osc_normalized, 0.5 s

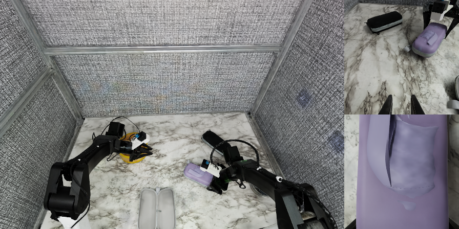R 273 -194 37, 17 45 -88, 88 -48 -8, 83. L 388 100 142, 7 -89 -45, -100 -9 1, 21. Camera -64 19 864, 69 -4 -72, -5 -100 1

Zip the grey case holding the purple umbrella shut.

[-0.003, 0.004, -0.077, -0.001, 0.002, 0.002, 0.10, 0.000, 0.000, 0.000, 0.000, 0.000, 0.000, 0.52]
